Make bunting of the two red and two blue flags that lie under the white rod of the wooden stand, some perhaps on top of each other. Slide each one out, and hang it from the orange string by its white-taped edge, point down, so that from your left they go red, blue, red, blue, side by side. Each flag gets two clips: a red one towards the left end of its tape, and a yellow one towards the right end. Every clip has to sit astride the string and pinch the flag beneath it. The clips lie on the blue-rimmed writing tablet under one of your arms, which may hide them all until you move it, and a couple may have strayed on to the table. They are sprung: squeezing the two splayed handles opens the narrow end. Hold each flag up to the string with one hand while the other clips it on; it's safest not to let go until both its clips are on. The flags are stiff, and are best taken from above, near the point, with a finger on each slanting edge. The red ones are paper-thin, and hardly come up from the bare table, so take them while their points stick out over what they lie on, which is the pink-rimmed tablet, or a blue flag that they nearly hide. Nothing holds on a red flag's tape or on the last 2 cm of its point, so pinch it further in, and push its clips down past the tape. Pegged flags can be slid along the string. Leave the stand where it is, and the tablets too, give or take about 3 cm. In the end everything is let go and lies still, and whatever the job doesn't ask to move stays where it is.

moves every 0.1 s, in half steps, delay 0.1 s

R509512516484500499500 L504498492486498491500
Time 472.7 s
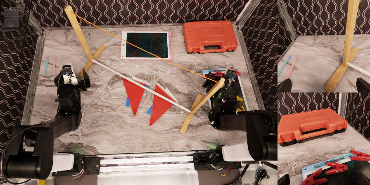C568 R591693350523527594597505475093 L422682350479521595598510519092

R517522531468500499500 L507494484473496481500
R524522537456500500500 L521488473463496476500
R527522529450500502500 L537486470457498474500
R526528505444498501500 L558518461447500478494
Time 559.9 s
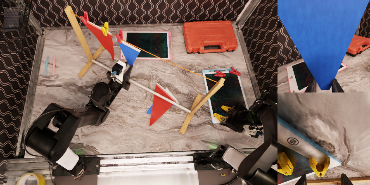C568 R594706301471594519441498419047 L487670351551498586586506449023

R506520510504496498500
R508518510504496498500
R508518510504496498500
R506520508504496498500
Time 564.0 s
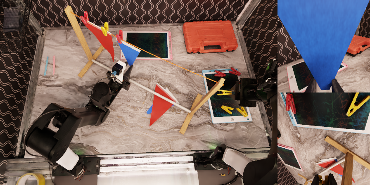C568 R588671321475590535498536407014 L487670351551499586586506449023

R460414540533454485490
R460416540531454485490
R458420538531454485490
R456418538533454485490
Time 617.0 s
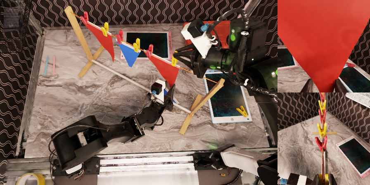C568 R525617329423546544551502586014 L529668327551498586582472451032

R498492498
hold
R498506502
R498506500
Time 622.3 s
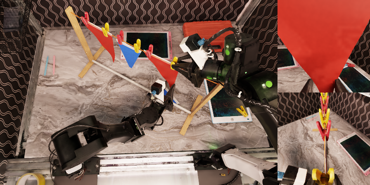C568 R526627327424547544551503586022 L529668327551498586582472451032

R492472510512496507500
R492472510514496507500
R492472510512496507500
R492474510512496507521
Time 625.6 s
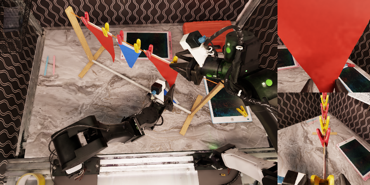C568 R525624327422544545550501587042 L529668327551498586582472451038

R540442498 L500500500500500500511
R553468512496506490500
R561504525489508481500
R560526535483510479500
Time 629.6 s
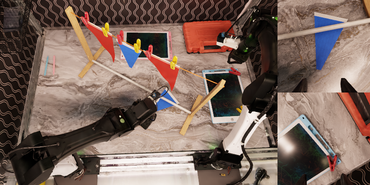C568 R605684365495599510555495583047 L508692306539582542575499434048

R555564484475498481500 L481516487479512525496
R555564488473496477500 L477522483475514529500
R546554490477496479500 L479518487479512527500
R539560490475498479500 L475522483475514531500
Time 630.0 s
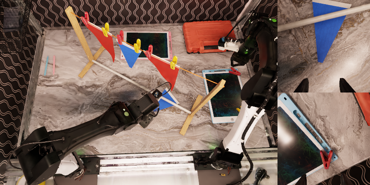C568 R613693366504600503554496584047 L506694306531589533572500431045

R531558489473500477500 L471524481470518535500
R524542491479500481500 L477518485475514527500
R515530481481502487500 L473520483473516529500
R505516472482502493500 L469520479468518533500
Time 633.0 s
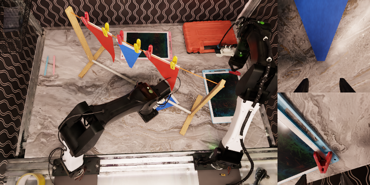C568 R617704365521597487552501585047 L506709307501600499559499419045

R508532496491502484500 L529516529
R510520498495502488500 L527512527504504496500
R510512498496502490500 L523512523504504496500
R508510498498502492500 L515508515
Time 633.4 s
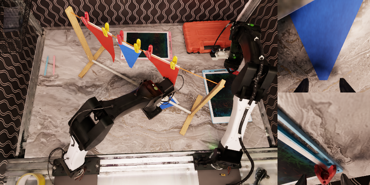C568 R617708365526595483552501585047 L509712310501600499558499419045

R508514498 L510508510
R504518498 L508510508
R504514500 L508510508
R504516500 L504516506
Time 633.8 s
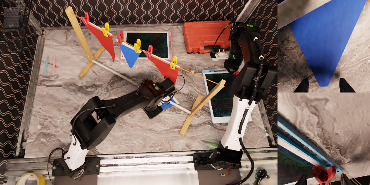C568 R617709365528594483553500585047 L510713311501600500557499418045

R502518498 L502520504
R502518498 L500520504
R502516498 L498518502
R502508500 L496516500
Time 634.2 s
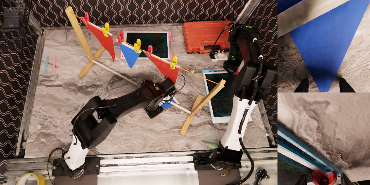C568 R617711365528594482553500585047 L511714312503600501557499418045

R502508500 L494514498
R502506498 L494512498
R502506498 L494512498
R502506498 L492512496
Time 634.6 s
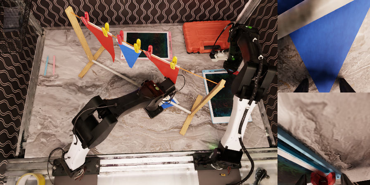C568 R618711365528594483553500585047 L511714312503600501557499418045

R500506498 L492512496
L492512496
L492512496
L492512496
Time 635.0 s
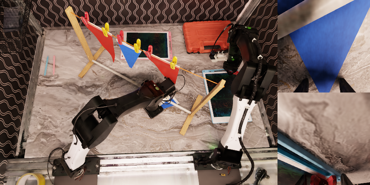C568 R618712365529594482553500585047 L511714312503600501557499418045

L492512496
L492512496
L492512496
R500498500500500500460 L492506496
R500496500500500500460 L492500496
R500498500500500500481 L492500496498500504465
R500498500500500500493 L492500496498500504465
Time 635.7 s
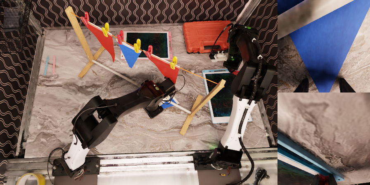C568 R618712365529594482553500585014 L511714312503600501557499418028

R500498500500500500493 L496500496498500502482
R500498500500500500493 L494500496498500502483
L494500496500500502483
L494500496
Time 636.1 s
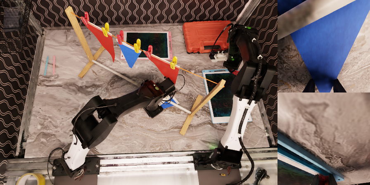C568 R618712365529594482553500585014 L511714312503600501557499418027

L494500496
L494500496
R494468500506500510490 L494500496
R486440499511500519490 L496500496
R478412499517500525490 L496500496
R482418501517500521490 L496500496
R472404499523502521490 L496496496
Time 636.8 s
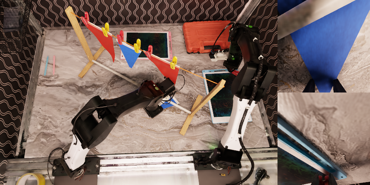C568 R615709364523596482553503584014 L511714312503600501557499418027

R458402496525502521490 L496492496
R442400491525502525490 L496486496
R450420492521502521490 L496486496
R444424489521504523490 L494486494498500504490
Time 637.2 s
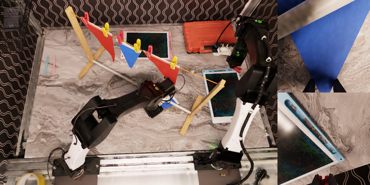C568 R611697364515598491554499584014 L511714312503600501557499418027

R437428485519504523490 L494484492
R429420485523506525490 L492484490
R440426489521506521490 L492484490496500504490
R440422489523506523490 L487484485
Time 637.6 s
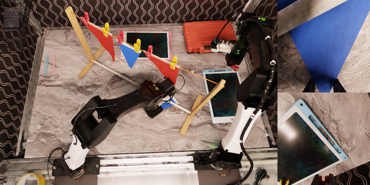C568 R603689362507600498556498583014 L510714312502600500557499418027

R439422487523506523490 L483482479
R431420481523506527490 L477482473
R441428485521504523490 L483482477
R441424485523504523490 L485482479
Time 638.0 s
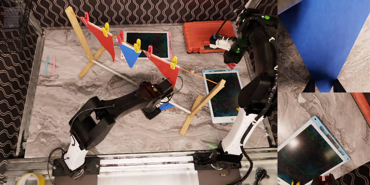C568 R595680360499600506558496581014 L507714310500600499557499418027

R439424483523506525490 L485480479
R431418479525506527490 L481480473
R443428485523504523490 L491480482
R443424485525504525490 L495478482504500494490
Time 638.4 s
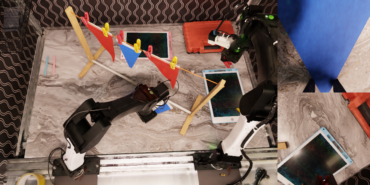C568 R588671357491599514560495580014 L502714305498600497557499418027

R441424483525504525490 L495478480504500494490
R433418479525502529490 L489476473504500494490
R443426485525502525490 L497476482506498492490
R443422483525502525490 L501476484506498492490
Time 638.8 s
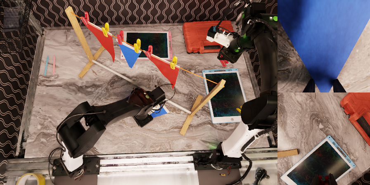C568 R580662354482596522562494579014 L497714301496600496557499418027

R443420481525502527490 L501474484508498490490
R435414477525500529490 L499474482508498490490
R447426482523500525490 L505474488508498490490
R447422478525498527490 L512470493511496484490
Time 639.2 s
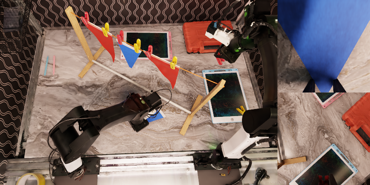C568 R573653351474592529563493577014 L493714295495600495556499417027

R445418475525498529490 L516468495515494481490
R439410473527498531490 L516466491519494477490
R447420480525498527490 L526466499519494477490
R447418478525496527490 L534466504523492473490
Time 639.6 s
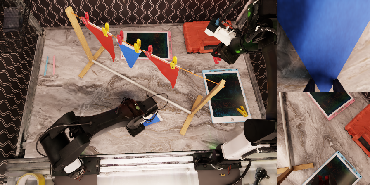C568 R566644347466587535564494577014 L489713291497600497557499418027

R447414476527496529490 L538466508529490469490
R441402471529494531490 L536464504532488465490
R451410478529494527490 L540462510530490467490
R451406474529494527490 L547458516530488465490
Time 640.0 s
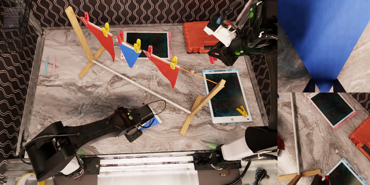C568 R559636343457582539563496577014 L488712287504600505559501419027

R449402472529494529490 L551458518532488463490
R444394465531492531490 L547458512534486463490
R453404472529492527490 L545458516530488467490
R456402466529490529490 L551454520530488465490
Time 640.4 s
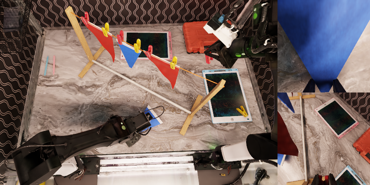C568 R553628338449575543562497578014 L489710285513598515561504421027

R454402462529490531490 L555452525532486461490
R446398453529488533490 L555450519534486459490
R454406460527488529490 L553450520528488463490
R456406454527486529490 L561446525530486461490
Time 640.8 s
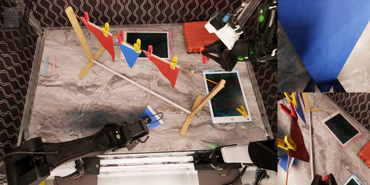C568 R546618331440566545559499580014 L491709283522594526564506423027

R454408452525484531490 L567442527534486458490
R452412446523484531490 L565442523534486458490
R454424448523484531490 L575432527538484450490
R460436452523486529490 L583422534543480444490
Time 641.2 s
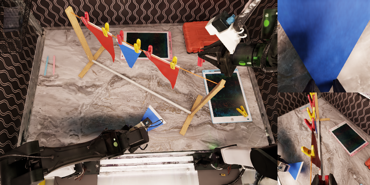C568 R540610324431558544555502583014 L495707284530588538567509426027

R469472469521488525490 L593412534547480440490
R475498487519492519490 L599404535549478436490
R480516501517494515490 L602396539549478434490
R482516509521494513490 L602398541547476434490
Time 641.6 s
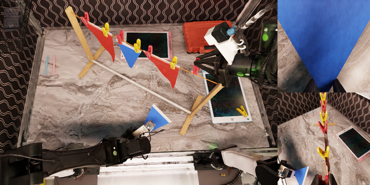C568 R537615319427554541552506585014 L504702285543572555571510431027

R485494511523496513490 L602394543547476434490
R488472507524496511490 L604386543547476432490
R490456504524496511490 L606378545545478432490
R492458500522496511490 L606370545545480432490
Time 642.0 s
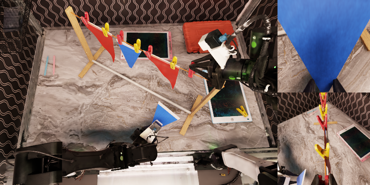C568 R536619320426553542552506585014 L515698290549551570578510438027

R494460500522496511490 L588378536535486442490
R494462500520496509490 L573382525526490447490
R494468498518496509490 L573382527528490449490
R496478500512496507490 L585382534530488449490
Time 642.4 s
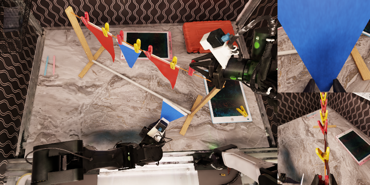C568 R536616320425549544552503586014 L523691294552535577581507442027

R496490504506498504490 L585392532530490451490
R498498504 L582386538530490449490
R498504504 L580380544530490447490
R500504502 L560392537524490455490
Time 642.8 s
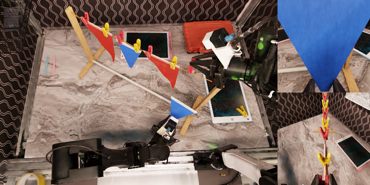C568 R535614320423545545550500586014 L535684298554518582583503444027

R502504502 L552398542522490459490
R502504502 L544406544520492463490
R500504502 L540420538516494467490
L536428538513496471490
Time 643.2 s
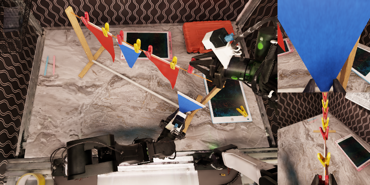C568 R535614320423545545550500586014 L541679303553508585585500447027

L535434534511498472490
L536436536509500474490
L529440527507500476490
L527444521507502476490
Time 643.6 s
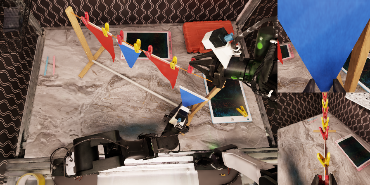C568 R535614320423545545550500586014 L544676308550504586586499450027

L529446517507502478490
L529450519507502478490
L527448521507502480490
L527448521507502480490
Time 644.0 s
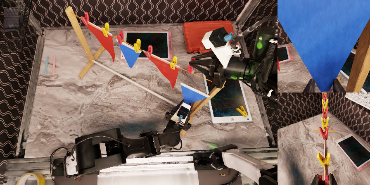C568 R535614320423545545550500586014 L545675311550502587587498450027

L527448519509502480490
L525452515507502482490
L522456511507504482490
L520454507507504482490
